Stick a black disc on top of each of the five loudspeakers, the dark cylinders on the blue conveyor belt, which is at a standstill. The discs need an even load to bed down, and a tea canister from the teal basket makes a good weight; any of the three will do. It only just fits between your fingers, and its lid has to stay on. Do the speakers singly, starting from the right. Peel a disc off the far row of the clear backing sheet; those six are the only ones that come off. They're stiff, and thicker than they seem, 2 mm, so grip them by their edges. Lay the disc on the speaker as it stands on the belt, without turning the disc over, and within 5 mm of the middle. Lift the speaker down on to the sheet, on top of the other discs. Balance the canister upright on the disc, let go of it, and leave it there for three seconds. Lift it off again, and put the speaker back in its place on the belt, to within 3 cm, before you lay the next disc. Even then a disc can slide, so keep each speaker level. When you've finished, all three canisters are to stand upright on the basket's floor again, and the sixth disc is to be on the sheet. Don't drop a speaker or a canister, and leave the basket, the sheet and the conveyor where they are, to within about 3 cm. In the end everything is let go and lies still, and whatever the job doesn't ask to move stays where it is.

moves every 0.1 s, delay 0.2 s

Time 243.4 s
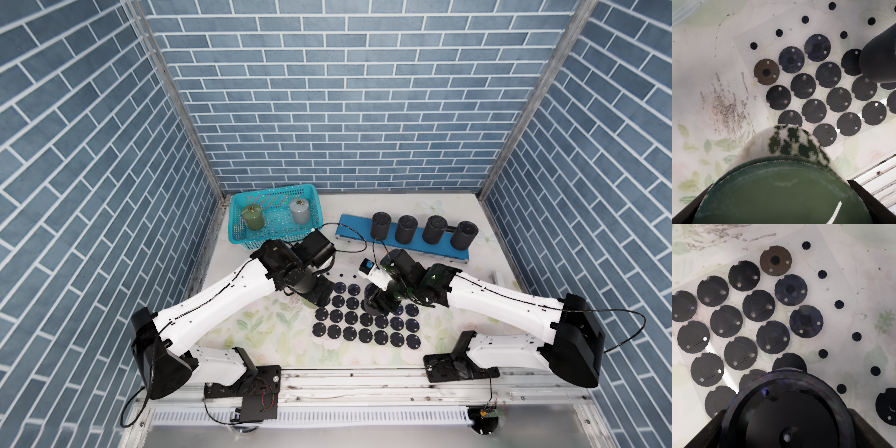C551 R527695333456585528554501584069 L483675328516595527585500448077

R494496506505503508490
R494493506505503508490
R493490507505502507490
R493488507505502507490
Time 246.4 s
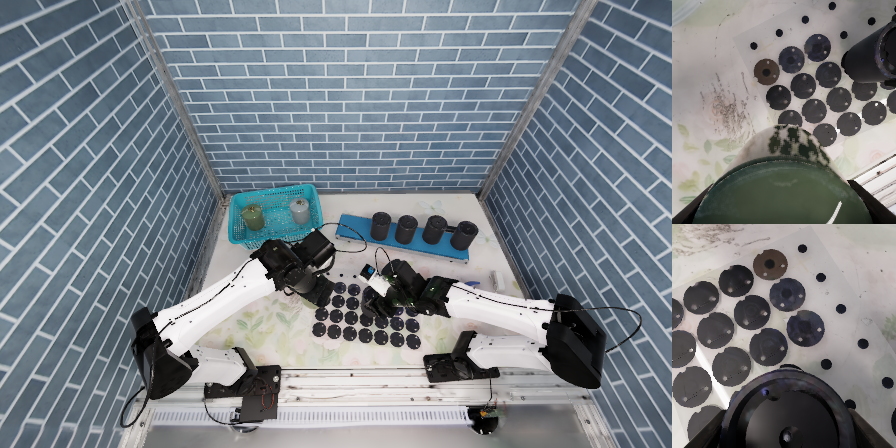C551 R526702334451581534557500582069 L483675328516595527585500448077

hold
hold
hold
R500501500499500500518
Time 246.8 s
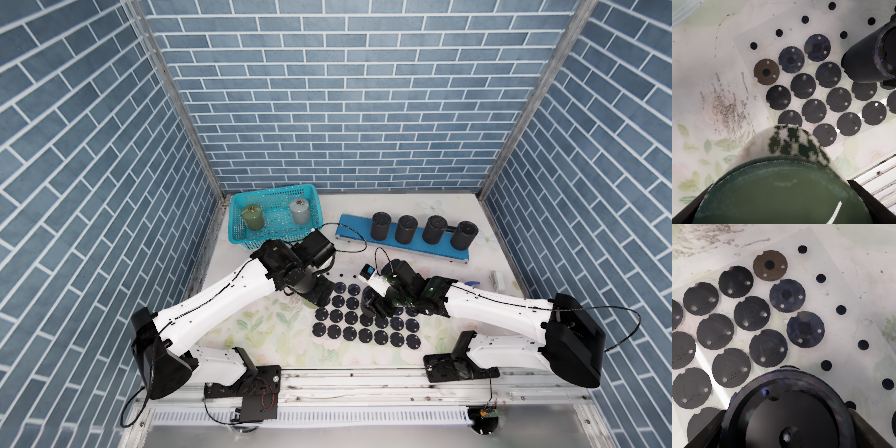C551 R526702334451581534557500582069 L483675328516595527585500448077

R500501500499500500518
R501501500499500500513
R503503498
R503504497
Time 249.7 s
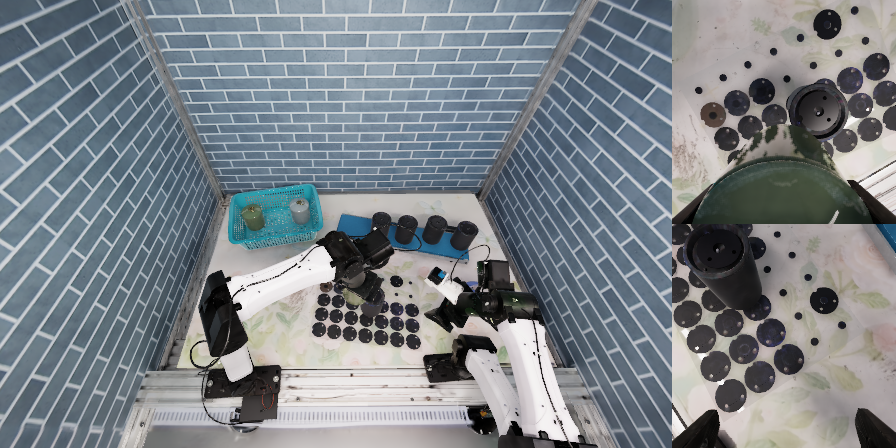C551 R568689323454581537562499579086 L517676332517595525584499446077

R493495491500493503500 L515506501501498502490
R493495493500495503500 L515507501
R494495494500497503500 L514507501
R494495494499498503500 L512505501
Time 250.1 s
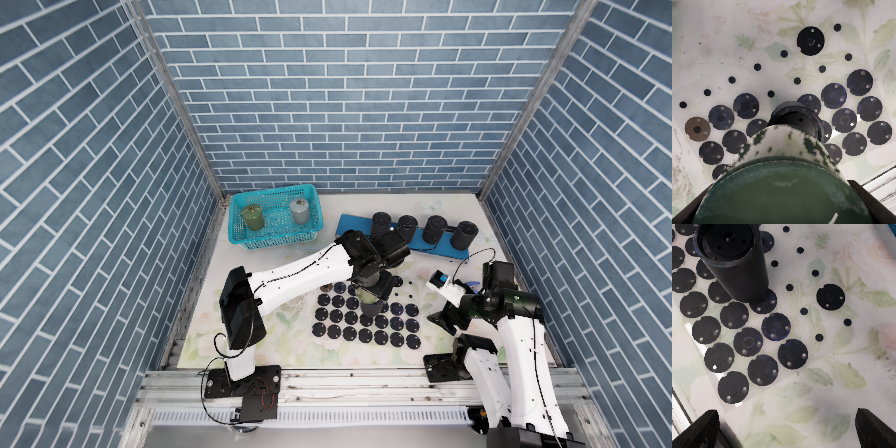C551 R568689322453581535558498581086 L523678333517595525585499447077

R496496495499498503500 L509502501
R497497497 L507502501
R498499498 L506504501
L506506501
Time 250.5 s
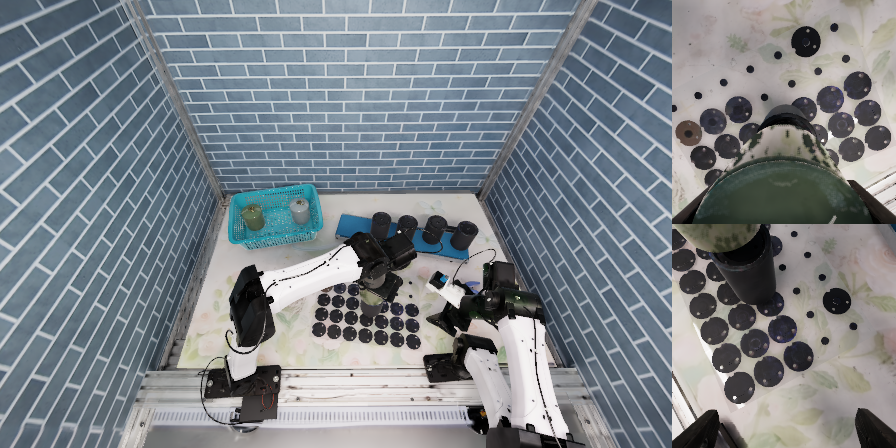C551 R567688321450580534557500582086 L526680333516596525585500447077

L506509502
L505510501
L503509500
L501509500
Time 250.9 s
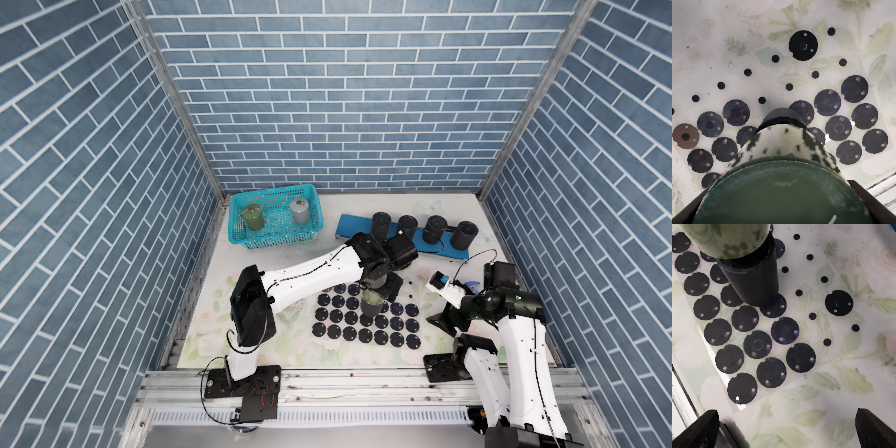C551 R567688321450579534557501582086 L527680333517595526585499447077

L501508499
L501508499
L500507499
L500506499
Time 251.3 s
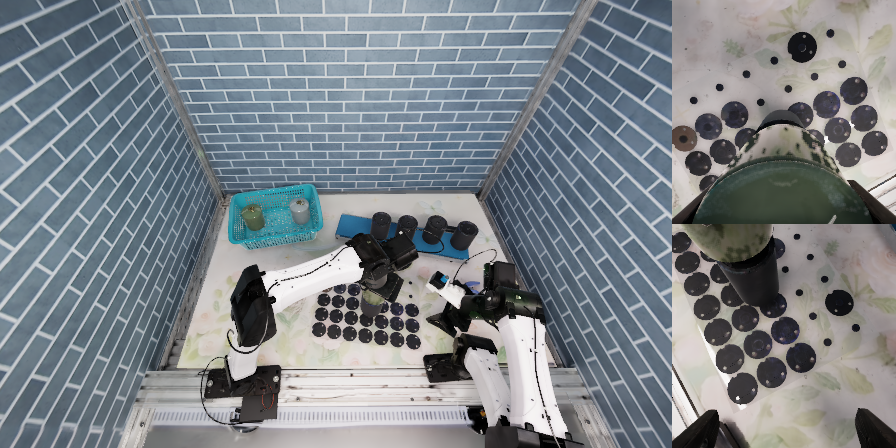C551 R567688321450579534557501582086 L527681333517595526585499447077

L500504500
hold
hold
hold
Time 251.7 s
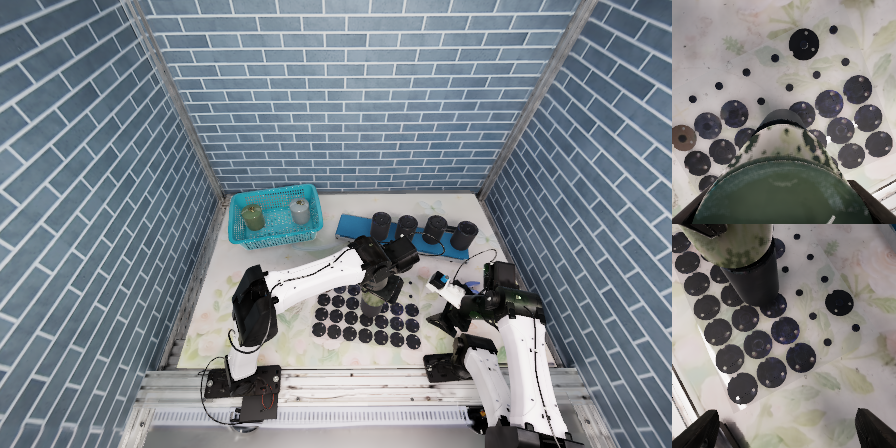C551 R567688321450579534557501582086 L527682333515595527585501448077

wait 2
L500502501
L499505502
L499508502
L499507502
L500505503
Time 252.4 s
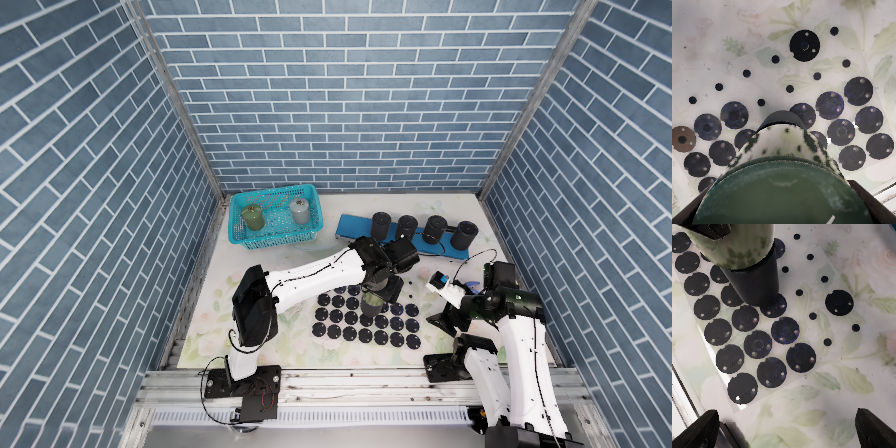C551 R567688321450579534557501582086 L527684333515595527585501448077

L501504503
L500504503
L499503502
hold
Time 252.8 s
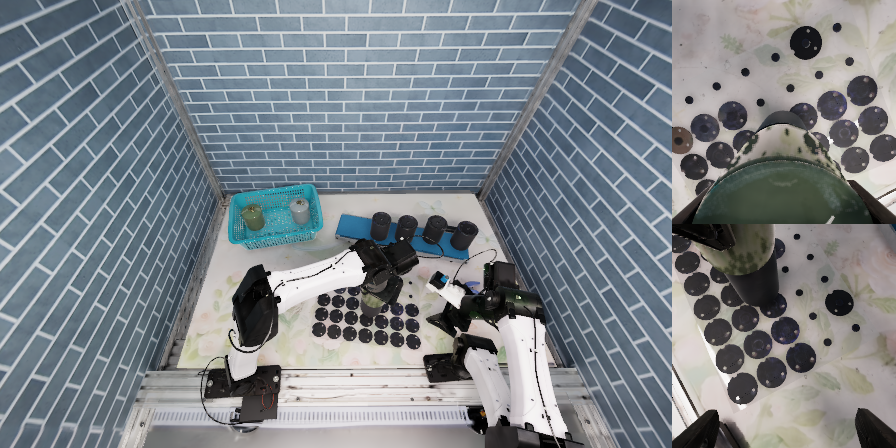C551 R567688321450579534557501582086 L527686333515595527585501448077

L498500501
L497500501
L497500501
L498500500
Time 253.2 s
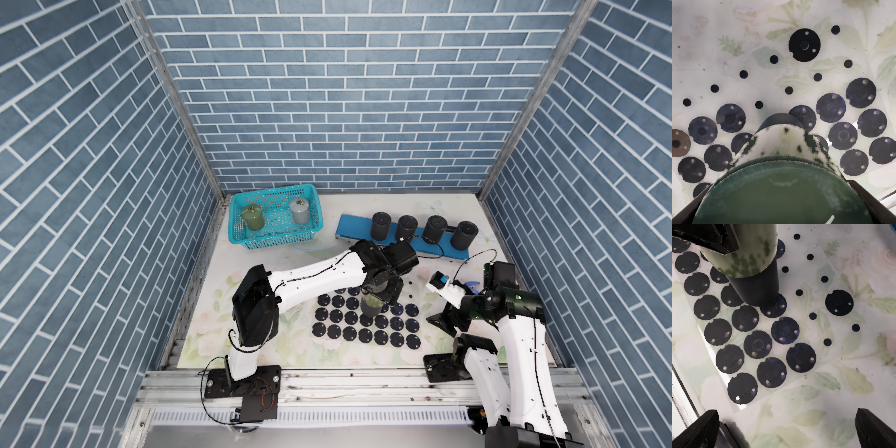C551 R567688321450579534557501582086 L528686334516595527585501448077

L498500499
L498500499
L498500499
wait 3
L498500499499500500514
L498500499499500500513
L498500499499500500510
hold
L500498500
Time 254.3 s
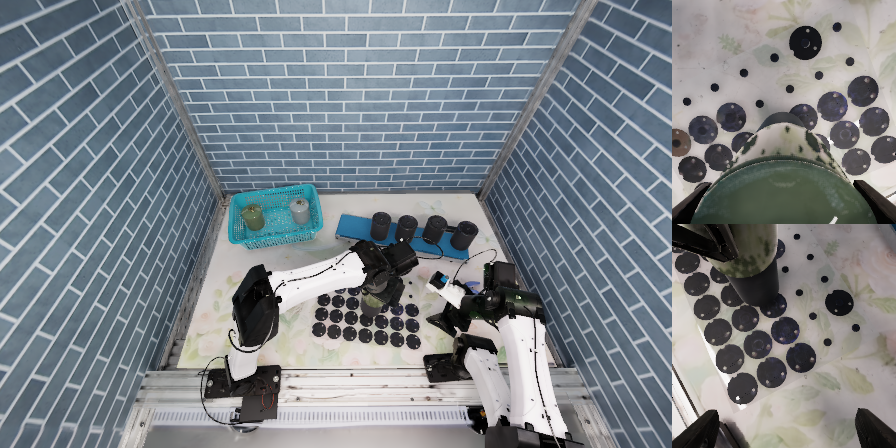C551 R567688321450579534557501582086 L527686333515595527585501447089

L500498499
L500498499
L501498499
L500498499
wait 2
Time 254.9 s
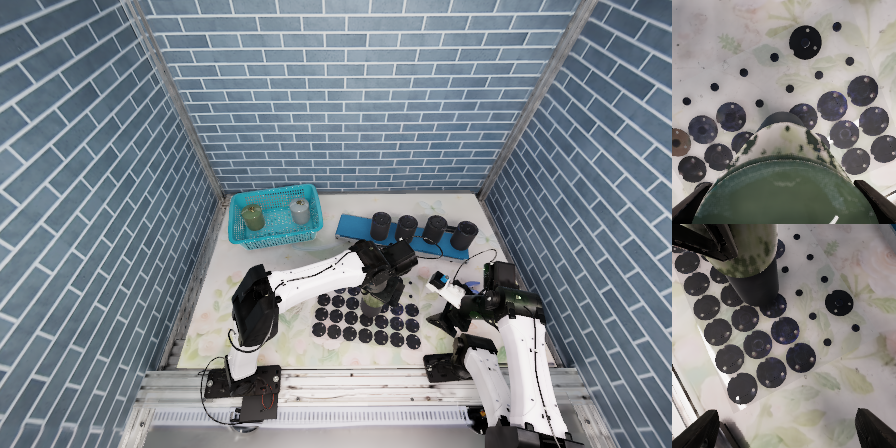C551 R567688321450579534557501582086 L527686333516595526585501447089

hold
hold
hold
hold
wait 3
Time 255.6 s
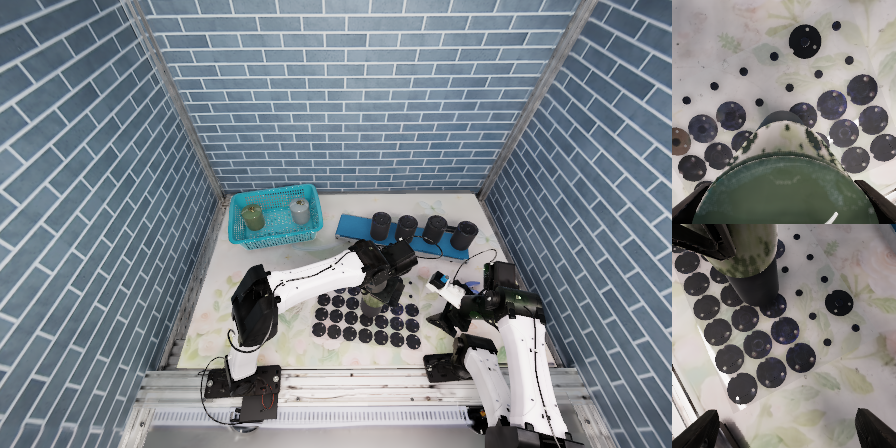C551 R567688321450579534557501582086 L527686333516595526585500447089

hold
hold
hold
hold
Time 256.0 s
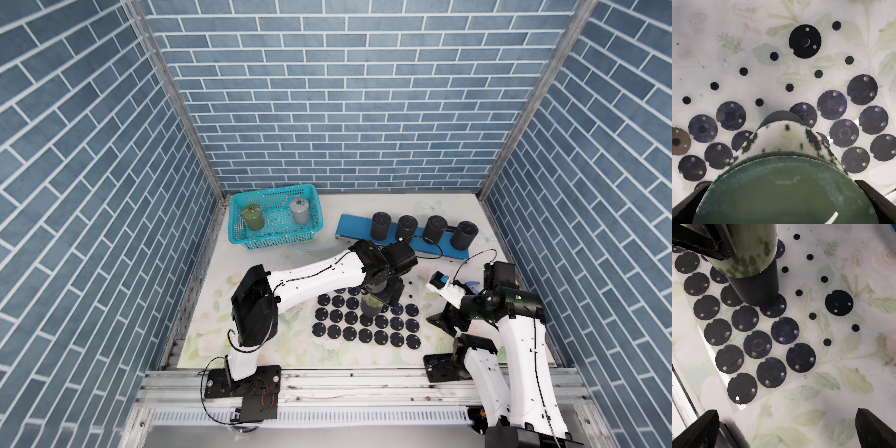C551 R567688321450579534557501582086 L527686333516595526585500447089

hold
hold
hold
hold
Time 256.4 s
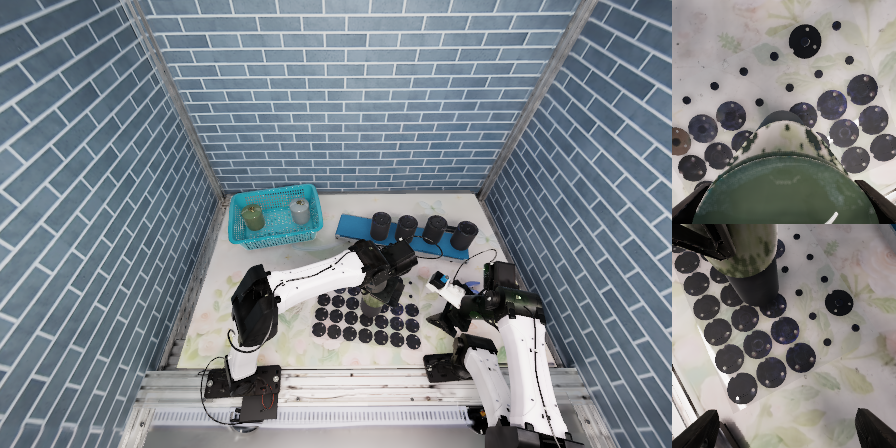C551 R567688321450579534557501582086 L527686333516595526585500447089

hold
hold
hold
hold
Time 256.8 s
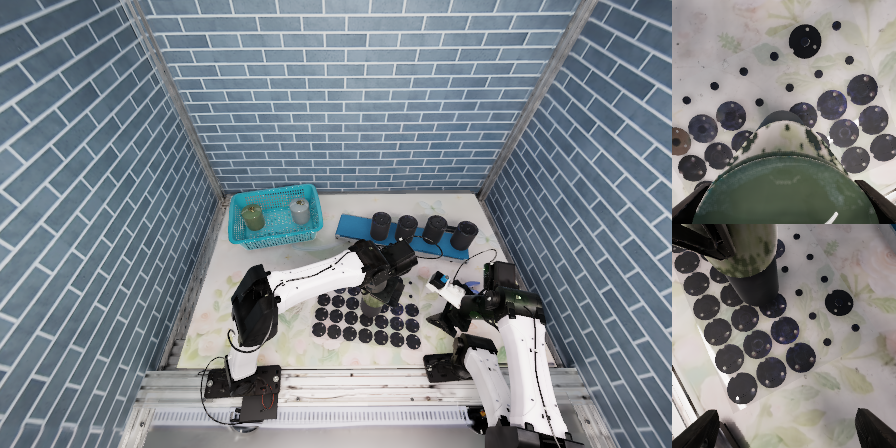C551 R567688321450579534557501582086 L527686333516595526585500447089

hold
hold
hold
hold
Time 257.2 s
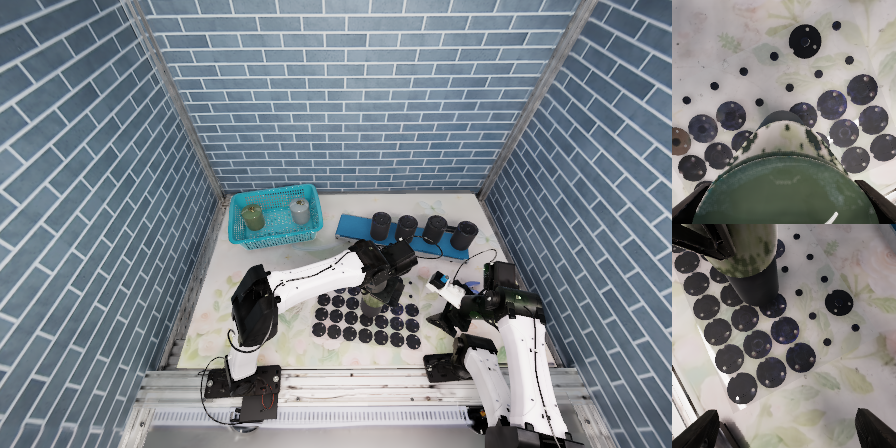C551 R567688321450579534557501582086 L527686333516595526585500447089

hold
hold
hold
hold
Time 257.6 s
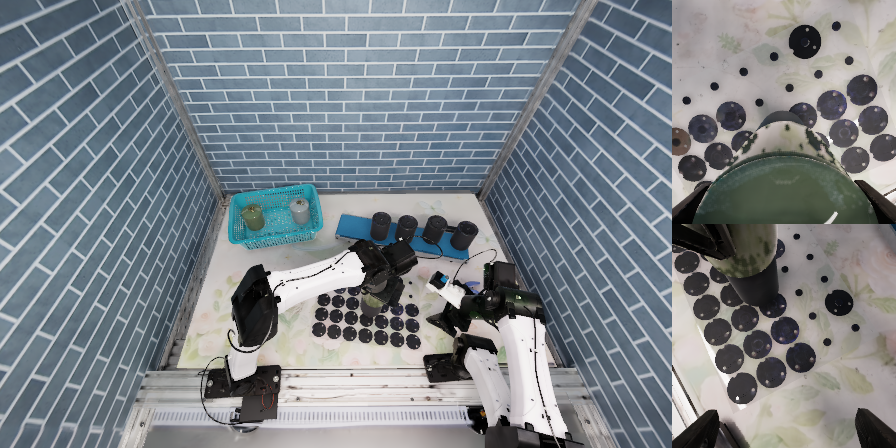C551 R567688321450579534557501582086 L527686333516595526585500447089

hold
hold
hold
hold
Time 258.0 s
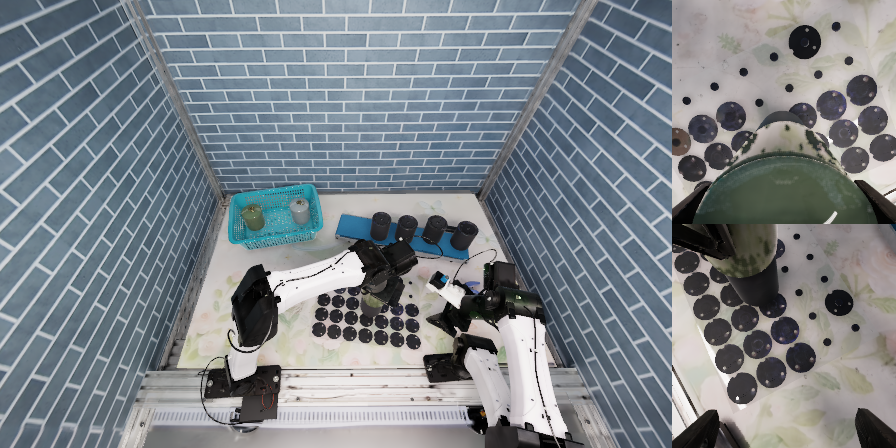C551 R567688321450579534557501582086 L527686333516595526585500447089

hold
L500500500500500500477
L501500500501500500477
L500500500500500500487
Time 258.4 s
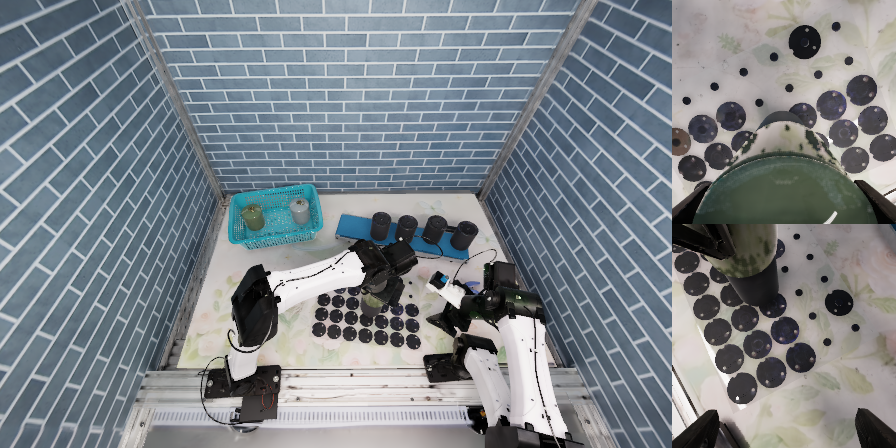C551 R567688321450579534557501582086 L527686333516595526585500447078

L500500500501500500489
L500500500501500500489
L500500500501500500489
L500492500501500499490
L499484500502500497490
L499473501
L500461501501500498490
L494456510501498498490
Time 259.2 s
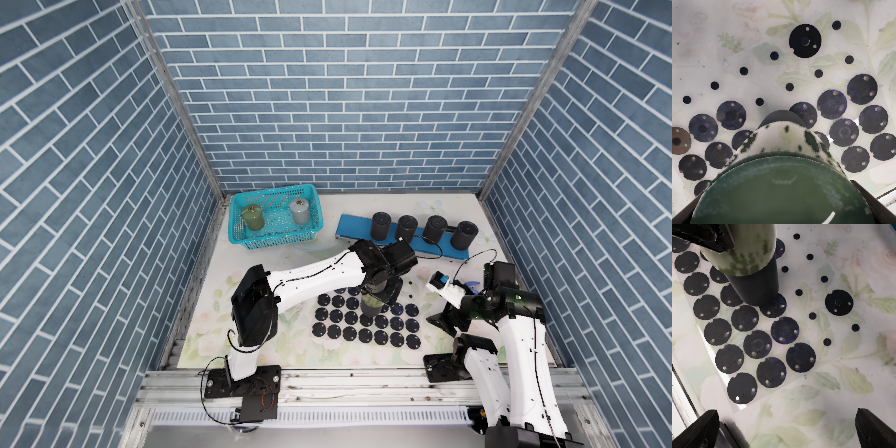C551 R567688321450579534557501582086 L527685333515595526585501447077

L485461518501496500490
R495500502 L470484524499493503490
R490500504 L462498527498492505490
R486499506 L461503528498493504490
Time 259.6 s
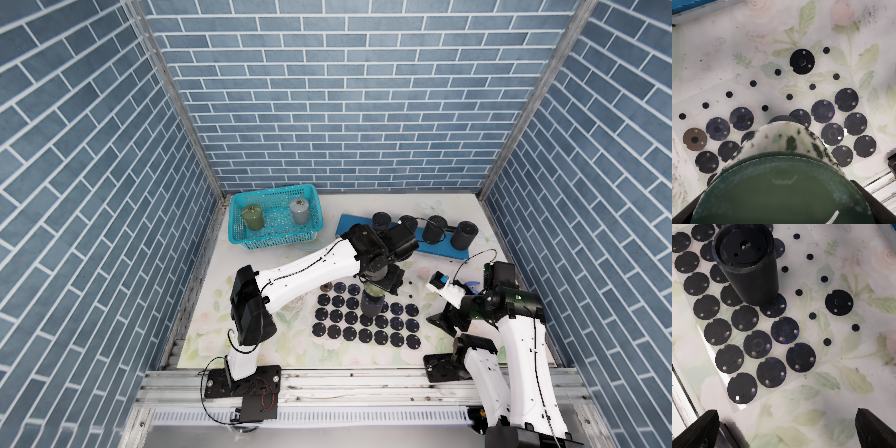C551 R567688321450580534556501583086 L524671338518594529587498451077

R491498507501504500500 L473501518499496501490
R492497510502506500500 L474497517500497500490
R489498512502507500500 L474495519501497498490
R485498512502505500500 L471495524501496498490
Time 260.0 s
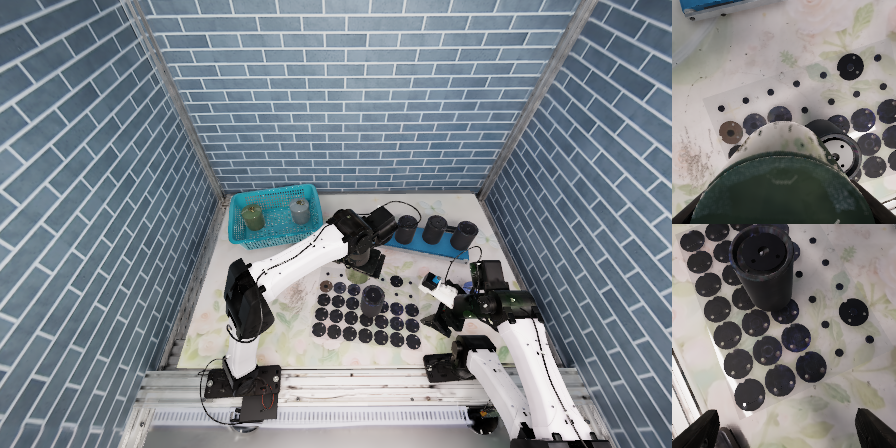C551 R563689321449580531553501585086 L513674347510596528592502460077

R489497512502506500500 L477496521501496498490
R489496516502508501500 L478496523502496497490
R485496517502508501500 L477496523501496497490
R479497517502506501500 L473496526501496497490
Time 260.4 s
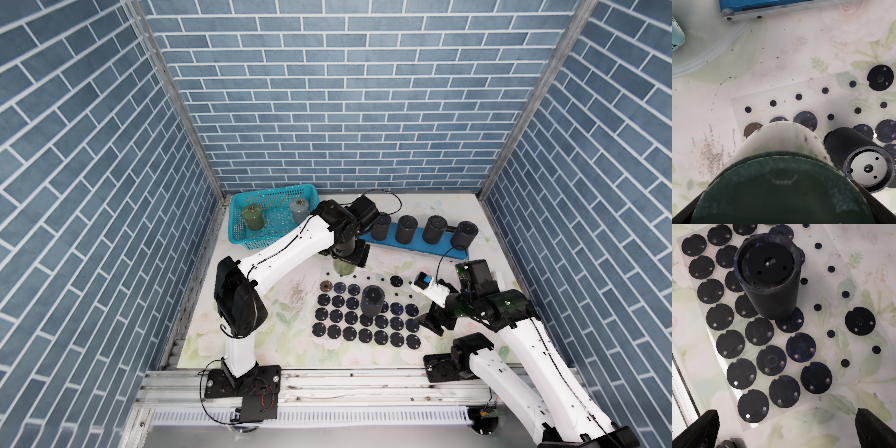C551 R558689322449581530553501585086 L503673354507596528594503467077

R484496516503506501500 L479495523502497497490
R482494519503507502500 L479495523502497497490
R478494520504507502500 L479495524503497497490
R471493520504505502500 L475495528503496497490
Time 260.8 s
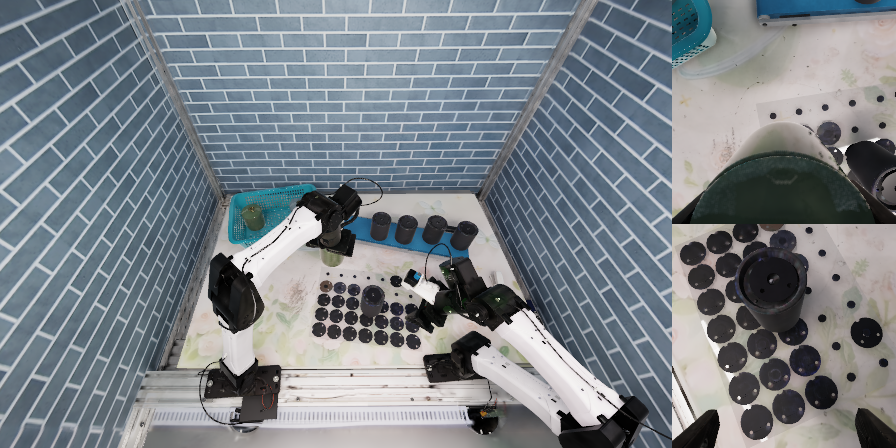C551 R552690324451582529553502584086 L494673362505596528597503474077

R477491519505505503500 L480495525503496497490
R474488522506506504500 L480496526503496497490
R468485524506506505500 L481497528503496497490
R459484524506504505500 L478498533503496497490
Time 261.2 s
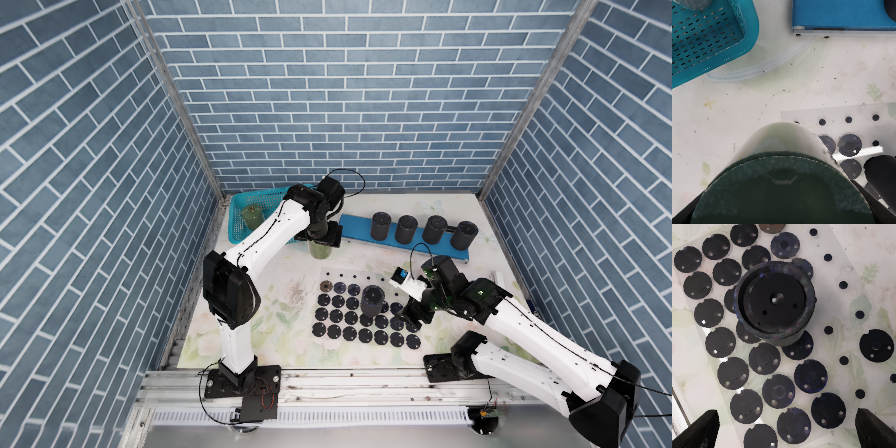C551 R546693326454584527554503584086 L484673368503596528598503481077

R466481524507504506500 L483499530503497497490
R467482524508505506500 L482504531503497498490
R467481523508505507500 L482507532502497498490
R462482523507504507500 L478507537502496497490
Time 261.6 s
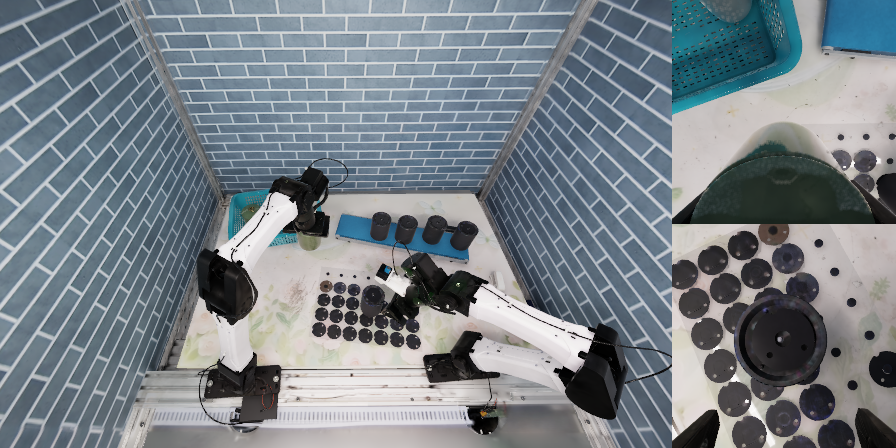C551 R537694329455585527554502584086 L475672375502595530599502488077

R469483521506503507500 L483505533503496497490
R476485518506503507500 L481505533503496498490
R482487515506503507500 L481506532503496498490
R482490513506502506500 L477507537504496498490
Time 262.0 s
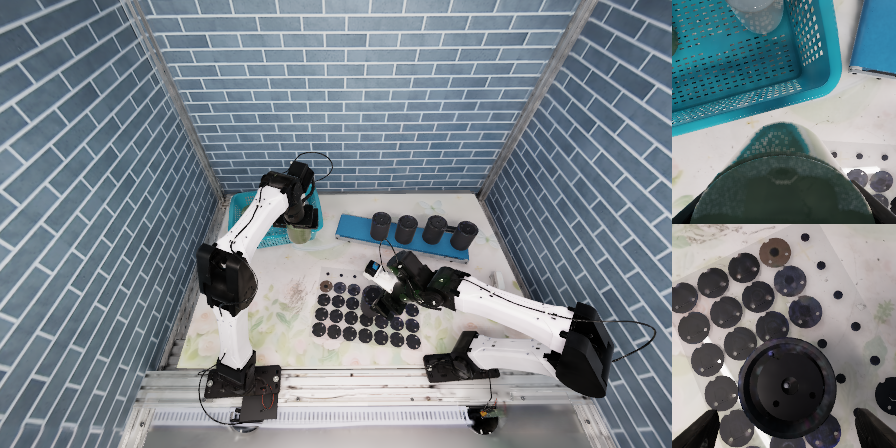C551 R530695332455585528555502584086 L466674383500595530600501496077

R485490511506502505500 L482507530503497498490
R488490509505502505500 L479507532503496498490
R491489508504502504500 L480507534504496498490
R493490507504502504500 L477508537504495498490
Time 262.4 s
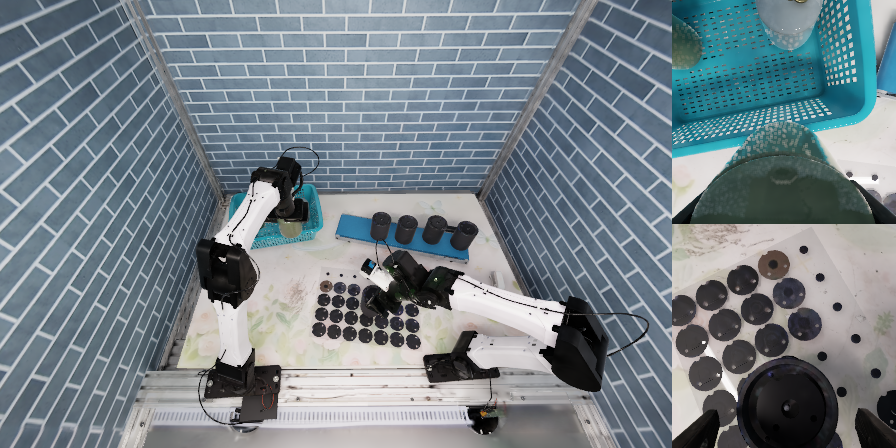C551 R527695334454583530555501583086 L458676390498595531600501502077

R493490507504501504500 L480508531503496498490
R493490507504501504500 L482508529503497498490
R494491505503501503500 L486507525503498498490
R496492504502501502500 L488506524503499498490
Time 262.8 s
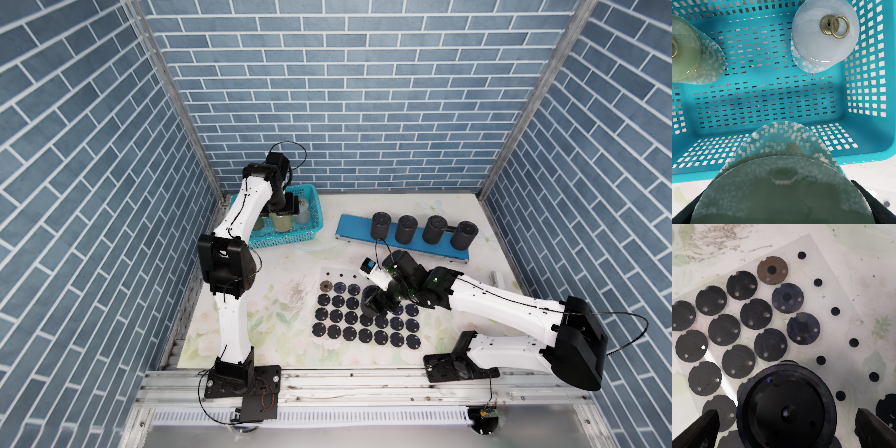C551 R526695335453582531556501583086 L450677398496595532600501510077

R497494503 L489506522503499498490
R498494503 L491506520502499499490
R498496502 L495506516
R499498501 L496506515502500499490
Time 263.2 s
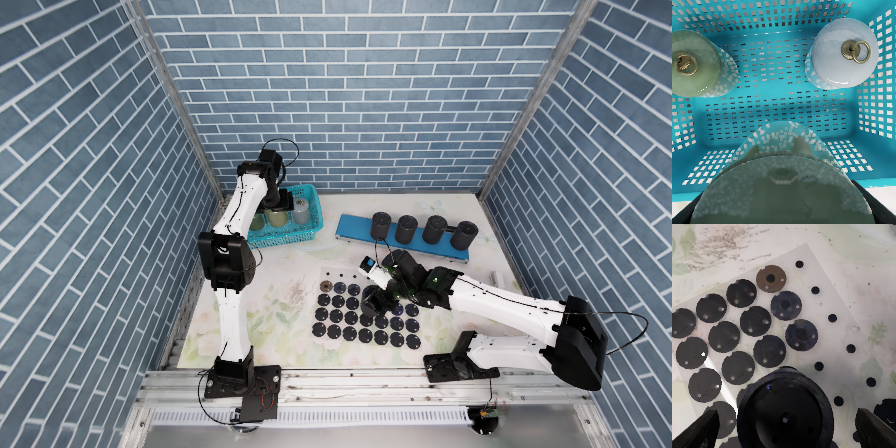C551 R525693335452581533557500582086 L446678403495594533599500513077

L496506512
L494506513501500499490
L493506515502499499490
L494506514
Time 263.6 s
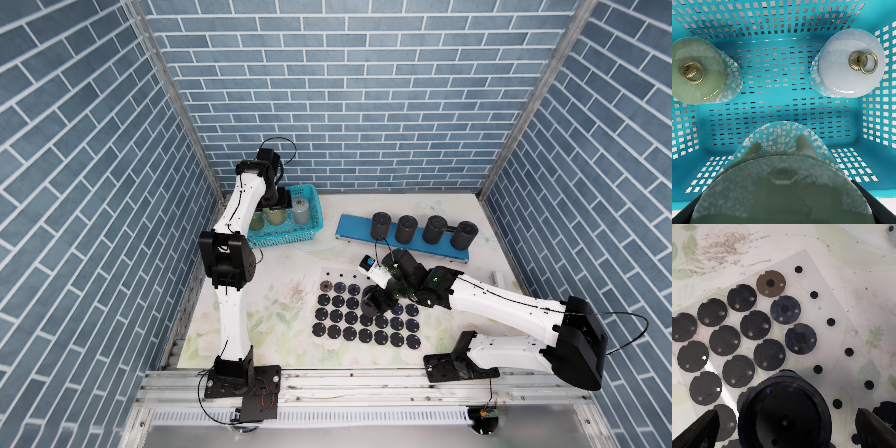C551 R525693336451581533557500582086 L444679405495594534599500514077

L497506511
L500505510
L501504509
L501504509
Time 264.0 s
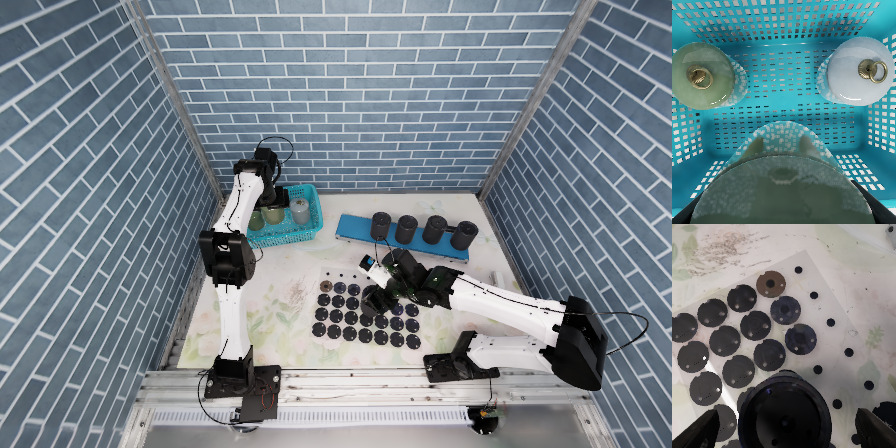C551 R525693336451581533557500582086 L442679406495594534599500515077

L501504508
L501502507
L500500506
L500498504
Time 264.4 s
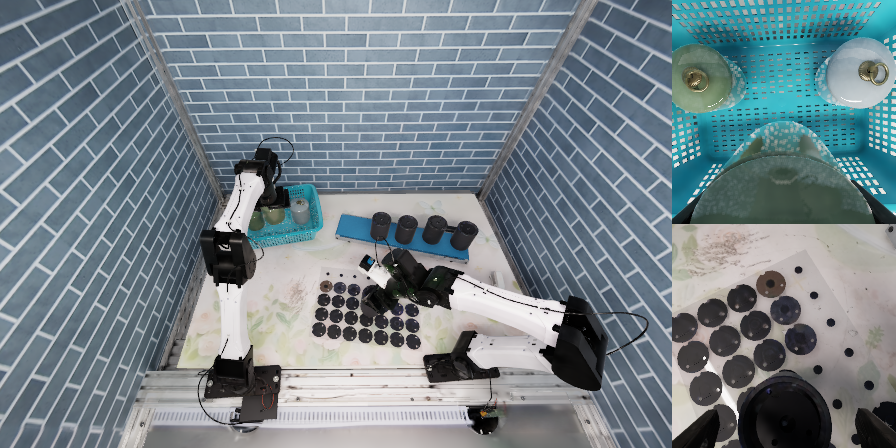C551 R525693336451581533557500582086 L443681407495594534599500515077

L500498503
hold
hold
hold
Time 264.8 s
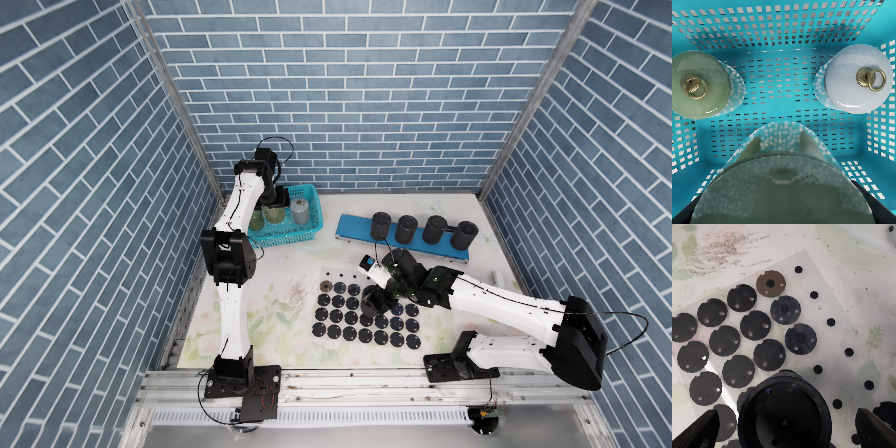C551 R525693336451581533557500582086 L443680408496593535599499514077

hold
R501508498
R502515497
R502523497
R503530496
R502527497
R500521499
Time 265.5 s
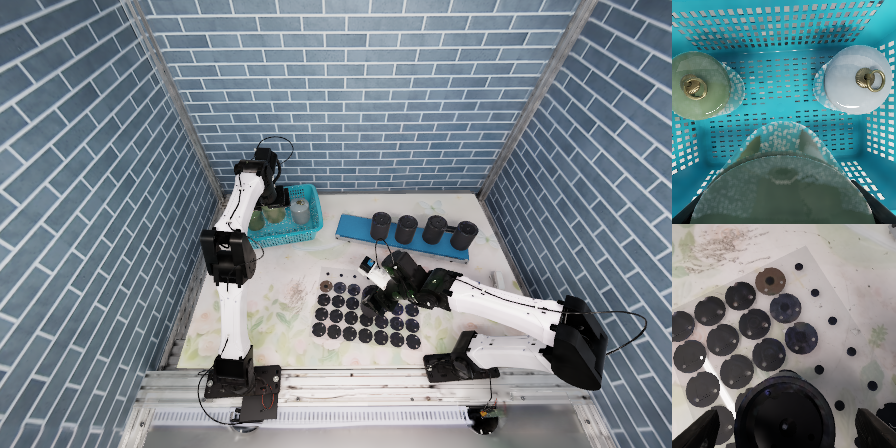C551 R526697335452581533557500582086 L443680408496593535599499514077

R499512500
R499508500
R500506499
R502507498
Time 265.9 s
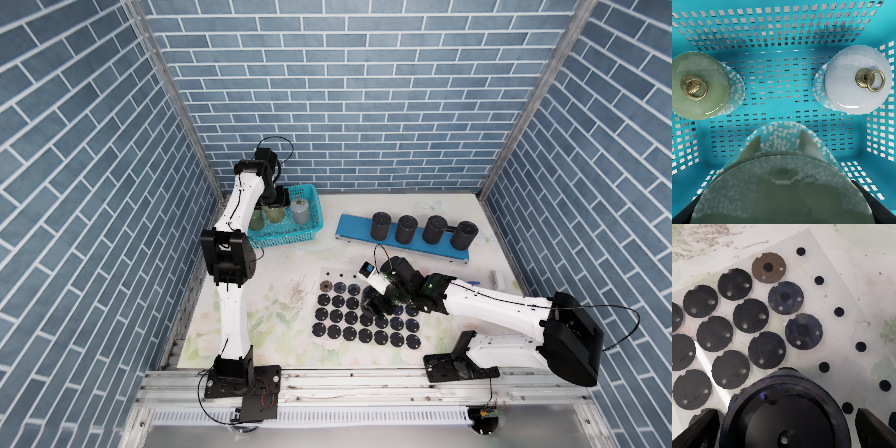C551 R525701335451581533557500582086 L443680408496593535599499514077

R503508497
R503508497
R503507497500500499471
R501503498500500500471
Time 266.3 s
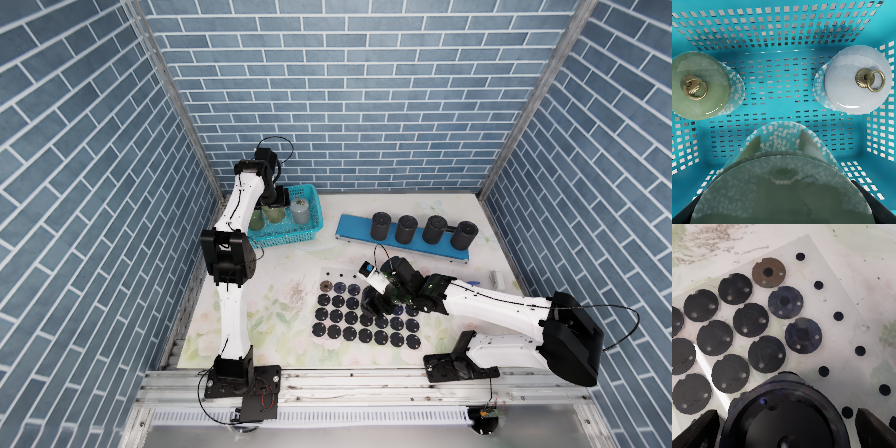C551 R525702335451581533557500582086 L443680408496593535599499514077

R501501499500500500485
R501501500500500500489
R501501499500500500489
R501501499500500500489
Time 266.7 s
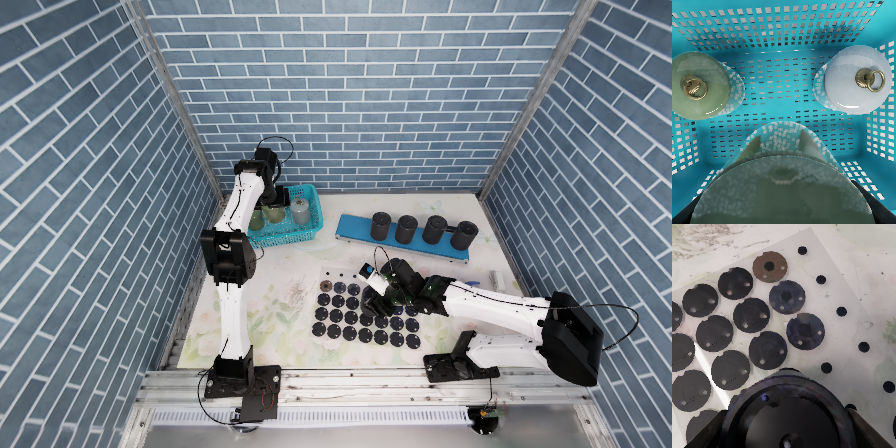C551 R525702335451581533557500582069 L443680408496593535599499514077

R501494500501500501490
R500487501502500503490
R500475501
R499463501501500502490
R496451507501500501490
